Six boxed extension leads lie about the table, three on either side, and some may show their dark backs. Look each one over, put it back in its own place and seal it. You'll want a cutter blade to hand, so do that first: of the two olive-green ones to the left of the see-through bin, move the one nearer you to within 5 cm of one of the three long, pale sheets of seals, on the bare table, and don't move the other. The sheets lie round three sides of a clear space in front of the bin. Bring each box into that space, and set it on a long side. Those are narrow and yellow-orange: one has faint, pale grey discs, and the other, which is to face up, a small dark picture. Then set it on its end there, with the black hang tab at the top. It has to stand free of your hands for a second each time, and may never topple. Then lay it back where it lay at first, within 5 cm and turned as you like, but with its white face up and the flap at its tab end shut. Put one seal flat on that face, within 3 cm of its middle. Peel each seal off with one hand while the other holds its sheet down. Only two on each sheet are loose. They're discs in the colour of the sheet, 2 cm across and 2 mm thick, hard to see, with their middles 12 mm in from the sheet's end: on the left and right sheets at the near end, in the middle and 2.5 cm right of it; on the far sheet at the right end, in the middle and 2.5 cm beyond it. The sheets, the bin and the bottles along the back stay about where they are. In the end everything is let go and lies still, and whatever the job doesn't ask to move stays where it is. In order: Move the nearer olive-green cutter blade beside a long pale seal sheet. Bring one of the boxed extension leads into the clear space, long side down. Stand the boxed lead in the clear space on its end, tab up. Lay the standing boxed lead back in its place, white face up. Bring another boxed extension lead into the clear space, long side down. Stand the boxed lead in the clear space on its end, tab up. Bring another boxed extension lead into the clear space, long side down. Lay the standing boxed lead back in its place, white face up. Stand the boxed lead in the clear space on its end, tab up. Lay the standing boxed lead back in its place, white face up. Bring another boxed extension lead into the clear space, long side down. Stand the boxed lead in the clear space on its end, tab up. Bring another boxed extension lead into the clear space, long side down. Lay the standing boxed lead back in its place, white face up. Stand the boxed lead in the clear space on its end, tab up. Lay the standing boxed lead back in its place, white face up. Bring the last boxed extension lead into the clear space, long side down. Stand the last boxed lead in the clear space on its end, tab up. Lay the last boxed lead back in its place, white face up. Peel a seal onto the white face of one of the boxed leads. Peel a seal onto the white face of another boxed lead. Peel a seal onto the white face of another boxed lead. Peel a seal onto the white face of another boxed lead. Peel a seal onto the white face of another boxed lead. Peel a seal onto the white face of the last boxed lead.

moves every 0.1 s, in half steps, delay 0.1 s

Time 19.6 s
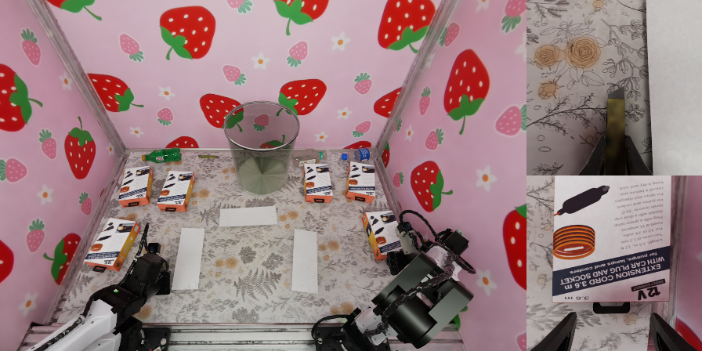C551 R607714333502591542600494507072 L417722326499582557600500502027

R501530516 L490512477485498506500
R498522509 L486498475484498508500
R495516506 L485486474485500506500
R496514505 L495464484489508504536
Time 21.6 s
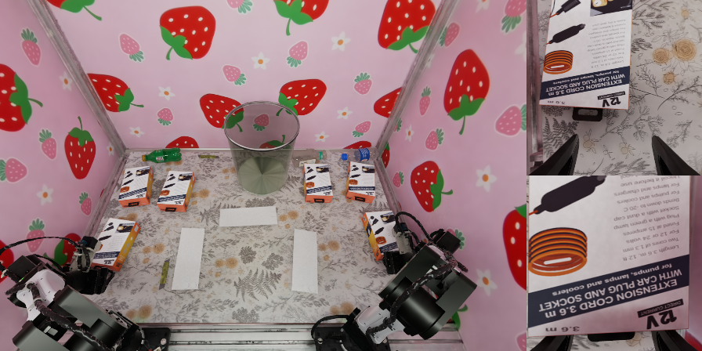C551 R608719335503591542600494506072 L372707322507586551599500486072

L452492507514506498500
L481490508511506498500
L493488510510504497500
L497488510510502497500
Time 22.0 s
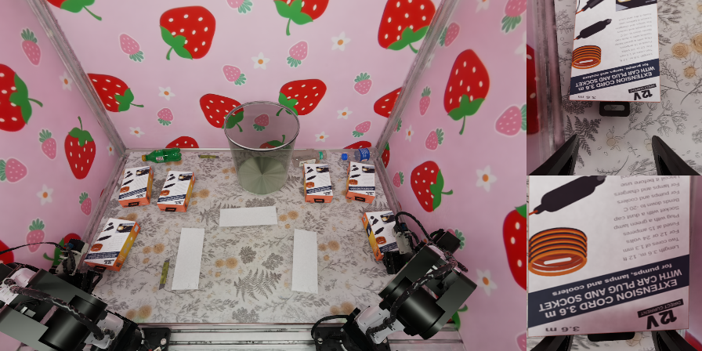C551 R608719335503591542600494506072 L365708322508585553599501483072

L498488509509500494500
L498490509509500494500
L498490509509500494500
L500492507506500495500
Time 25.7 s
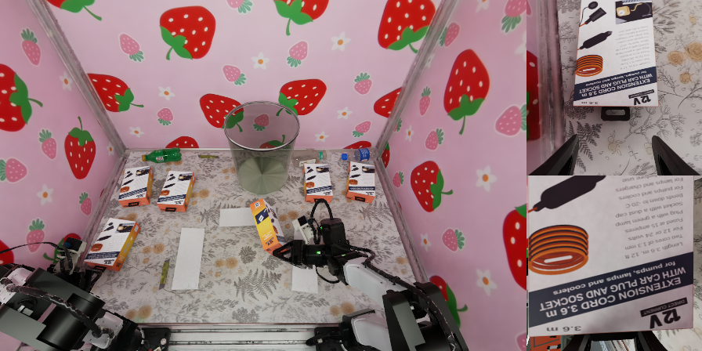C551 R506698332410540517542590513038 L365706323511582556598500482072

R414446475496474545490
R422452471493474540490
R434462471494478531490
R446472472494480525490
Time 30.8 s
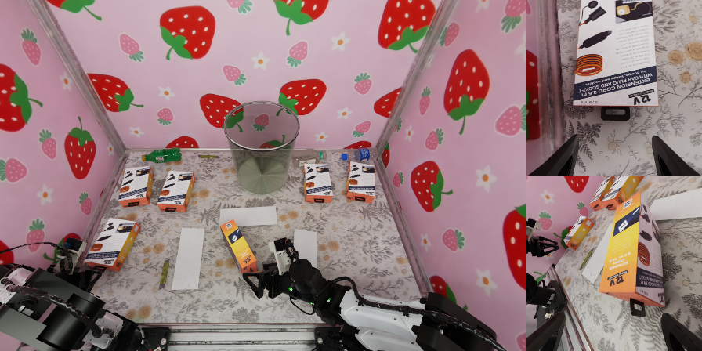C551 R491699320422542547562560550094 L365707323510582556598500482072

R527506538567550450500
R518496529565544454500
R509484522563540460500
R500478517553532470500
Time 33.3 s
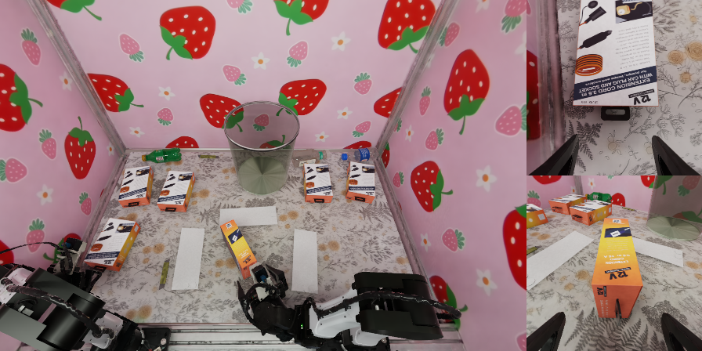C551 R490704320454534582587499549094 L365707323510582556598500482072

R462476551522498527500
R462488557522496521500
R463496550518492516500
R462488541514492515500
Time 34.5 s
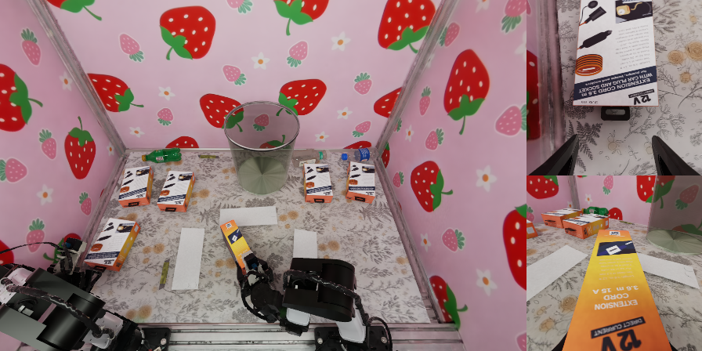C551 R483708333455523586588499547050 L365707323510582556598500482072

R495494504502496504489
R495494504502496504489
R496486502502498501490
R498480499500498500490
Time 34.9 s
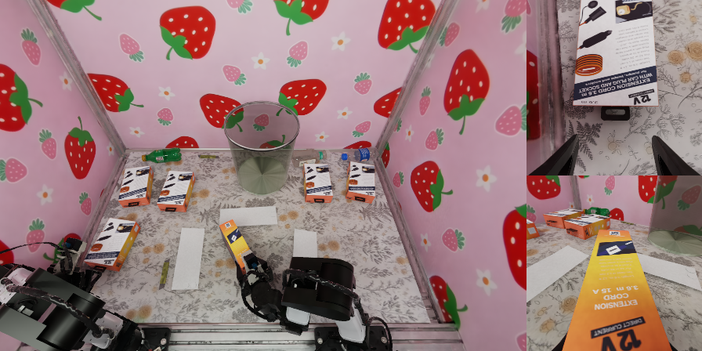C551 R482708334453522586588499548049 L365707323510582556598500482072

R500476500495500494490
R500476503490500487490
R504490505480502477490
R511512506471504466490
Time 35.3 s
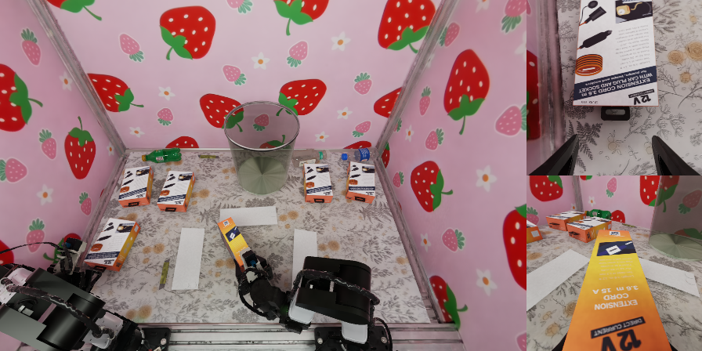C551 R481703334453524585587498549049 L365707323510582556598500482072

R514514505464504465490
R518506503461506466490
R522494501457506470490
R524486498456506472490
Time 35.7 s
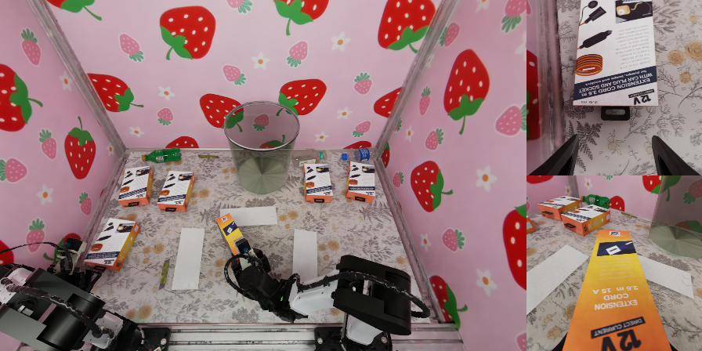C551 R480699337457539582588496548049 L365707323510582556598500482072

R532486491450506473490
R536488485447506470490
R541488478441508468490
R546486472437508468490
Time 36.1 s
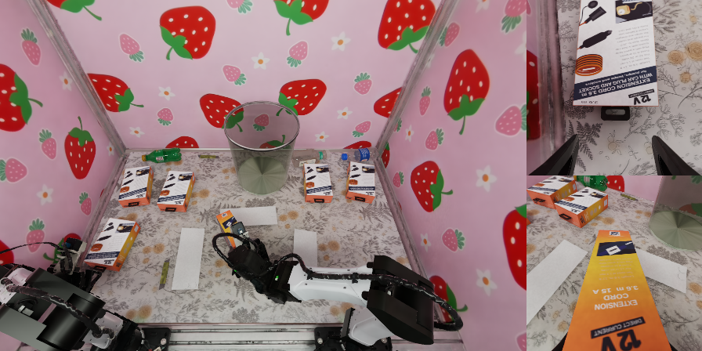C551 R480692339463557573589498546049 L365707323510582556598500482072

R551482466430510467490
R556484459425510464490
R562490451417510460490
R568494443413508460490
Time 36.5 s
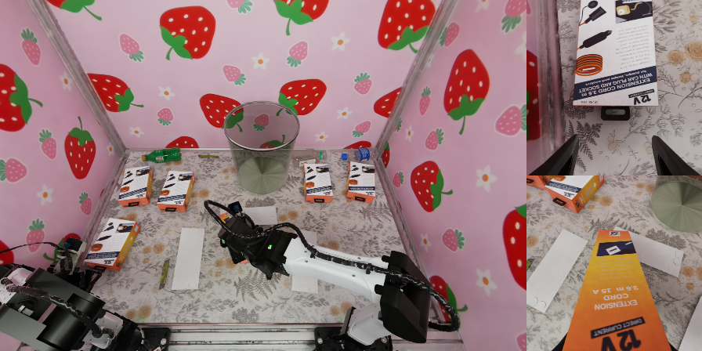C551 R481683339471578555590503543049 L365707323510582556598500482072

R569494442409510462490
R567492440409510464490
R557508450412512467490
R551520456417512468490
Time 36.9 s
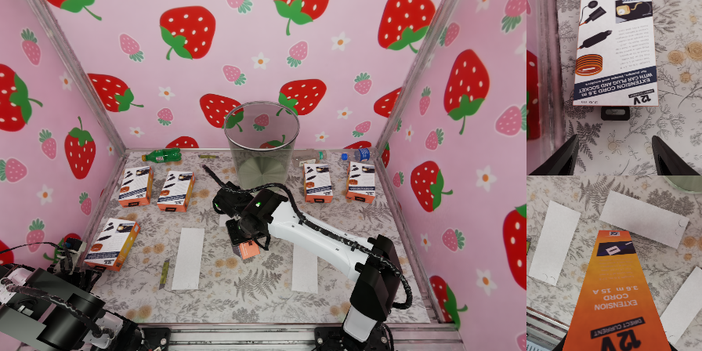C551 R484678340482595525593508536049 L365707323510582556598500482072

R542536464428510469490
R534540471440508473490
R532530471457504478490
R528516473468502483490
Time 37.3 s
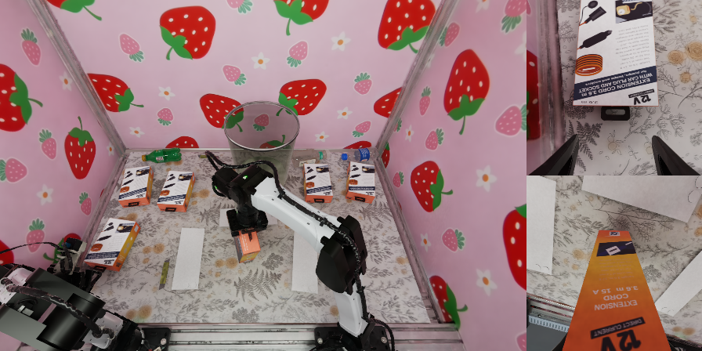C551 R485683342492600498596508527049 L365707323510582556598500482072

R527502470477500488490
R526496469483500490490
R527496468484500488490
R526496469486500489490
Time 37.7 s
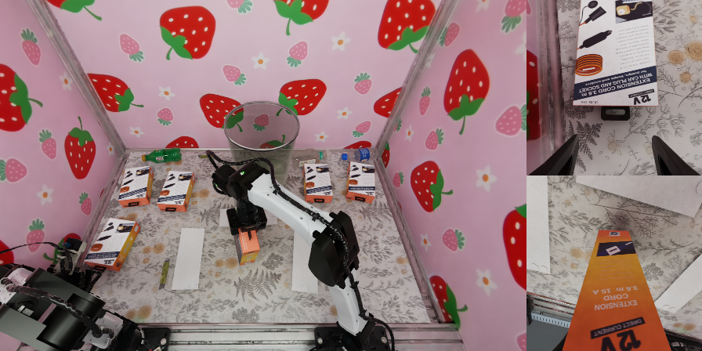C551 R485685343493600493596508526049 L365707323510582556598500482072

R526496469486500489490
R524496471486500489490
R523496472488500489490
R520498477490500490490
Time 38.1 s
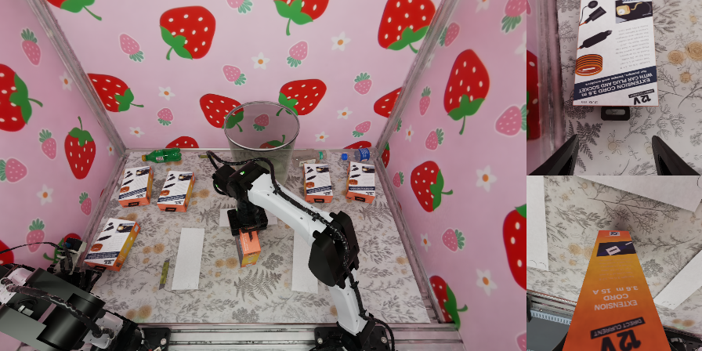C551 R486685341495599491596507526049 L365707323510582556598500482072

R515500484493500492490
R508502489495500496490
R504502495
hold
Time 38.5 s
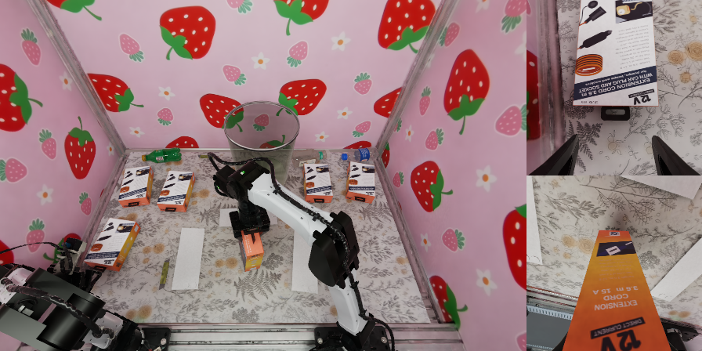C551 R488684339498599488597505526049 L365707323510582556598500482072

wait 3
R500508500498500496490
R500516500496500495490
R500530500492500491490
R499540502490500490490
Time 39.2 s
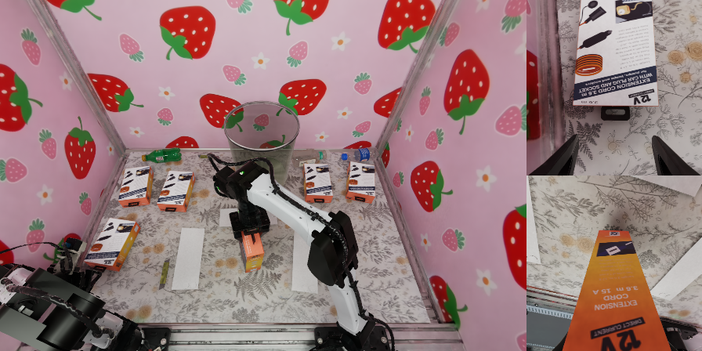C551 R488686339499599486597504526049 L365707323510582556598500482072

R499540502488500489490
R500536500490500490490
R500522500493500492540
R501510498496500495540
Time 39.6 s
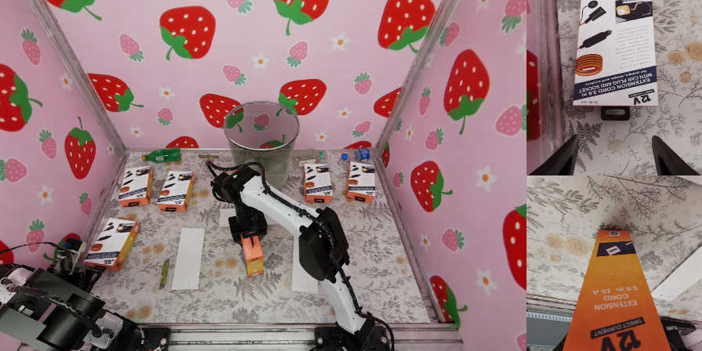C551 R488692339505598480597500525055 L365707323510582556598500482072

R499508504501500496533
R496504512506500499508
R496486522520502503500
R493470530534504505500
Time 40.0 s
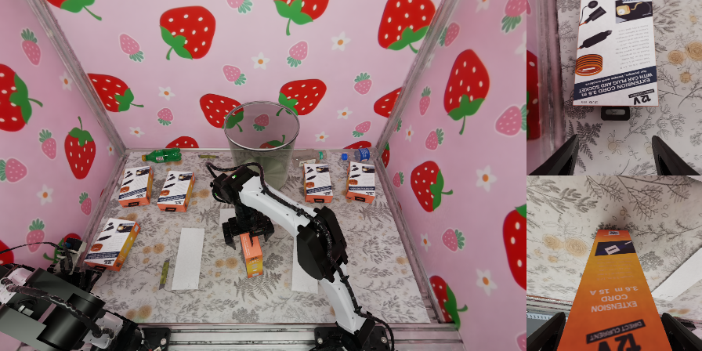C551 R488693339506598480597500525094 L365707323510582556598500482072

R498444516540506510500
R504416498545508514500
R504400475529518522494
R502402467511528526494
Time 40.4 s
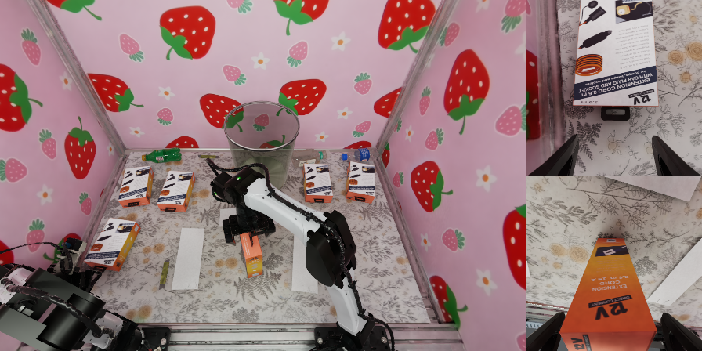C551 R489687339502600493597500523093 L365707323510582556598500482072

R498418476492546531500
R494430481475558536500
R489440492466566542500
R486440499464570545500
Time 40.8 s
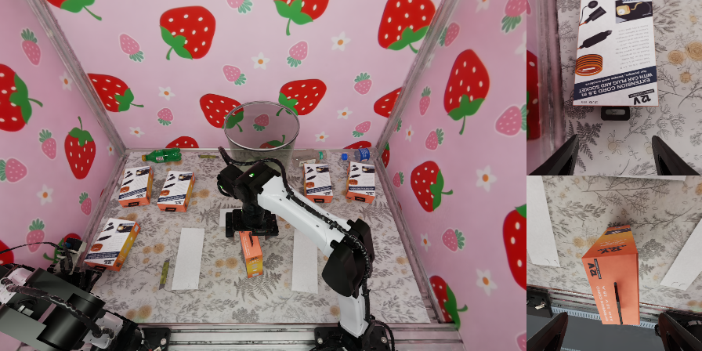C551 R489677336488599490599513503089 L365707323510582556598500482072

R481450498461570546500
R477462498458568543500
R480470497453568542500
R480470503452568541500
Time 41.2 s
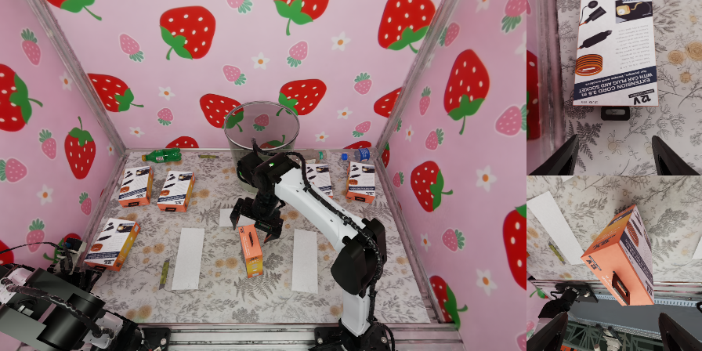C551 R489673336465591479590526464089 L365707323510582556598500482072

R480464507452566544500
R477458510454564548500
R476462512454562548500
R479466514451560548500
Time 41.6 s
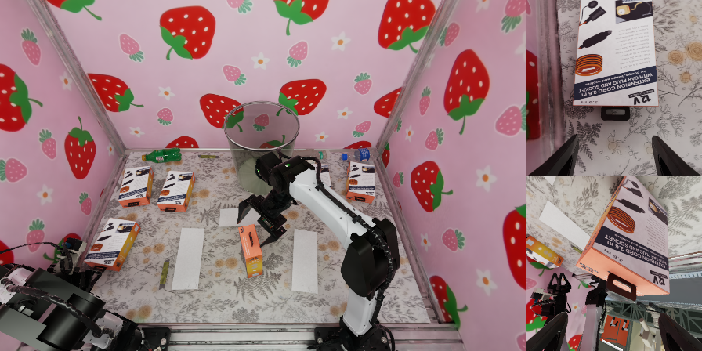C551 R488673337444578473567524430089 L365707323510582556598500482072

R485474514450556543500
R493480512451552538500
R499484504459544532500
R504484501465536526500
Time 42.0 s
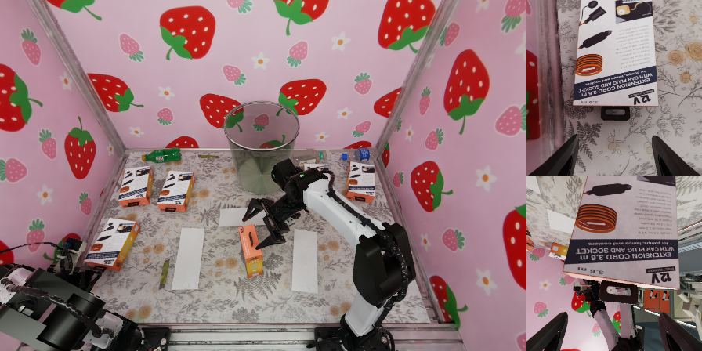C551 R489675338426561474540509409089 L365707323510582556598500482072

R503480500479524522500
R503480500490514517500
R497478500498508513500
R497478500502504511500
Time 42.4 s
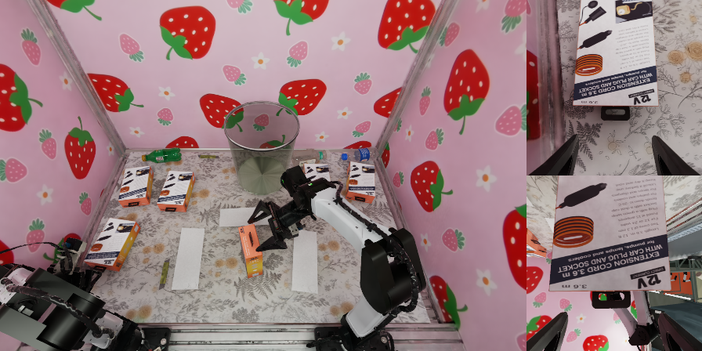C551 R491676337419554476527498404089 L365707323510582556598500482072

R494478501503502510500
R497480500503500510500
R497480500504500508500
R498480499504500508500
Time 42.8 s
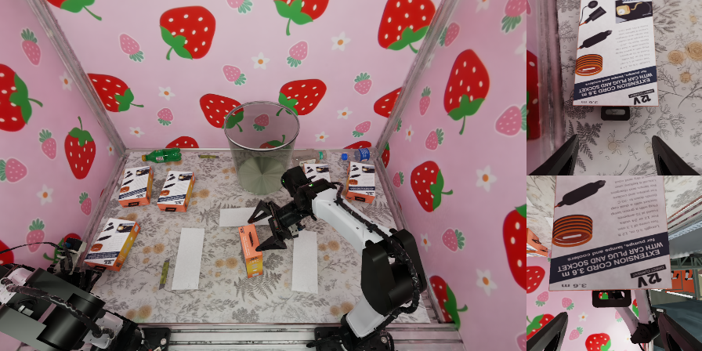C551 R491675337418553476526497403089 L365707323510582556598500482072

R497482500504500508500
R498486499504500505500
R498496499
hold
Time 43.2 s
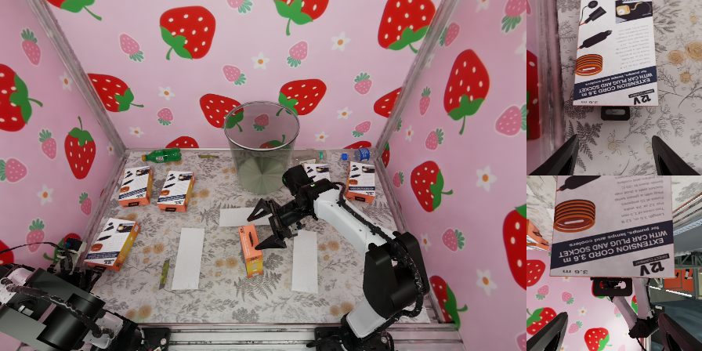C551 R490673337417550478526500403089 L365707323510582556598500482072

hold
hold
hold
R496506502 L498510506
R492510504502502501500 L496518512500498503500
